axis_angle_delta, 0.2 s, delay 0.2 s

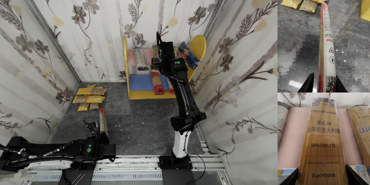R 504 -205 420, 85 -4 -52, -2 -100 5, 70. L 135 162 145, 68 13 -72, 33 -94 13, 33. Camera -58 -61 800, 64 -1 -77, -1 -100 1

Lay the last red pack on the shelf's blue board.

right position: 0.8 1.3 0.2; rotation: 0.46 -0.20 0.87 5.1; gripper: 9.4
left position: 6.0 -9.4 5.2; rotation: 0.39 -0.40 -0.83 17.3; gripper: 0.0
